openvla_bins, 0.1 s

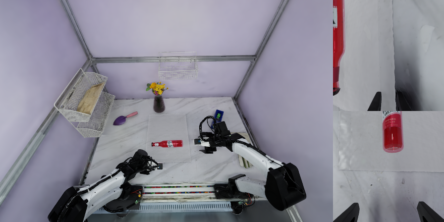R 215 205 856, -52 29 80, -2 -94 33, 77. L -89 325 864, 46 15 87, 0 98 -17, 21. Camera 888, -1 -65 -76

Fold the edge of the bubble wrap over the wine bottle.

128 127 128 129 129 128 213 128 128 128 128 128 128 55
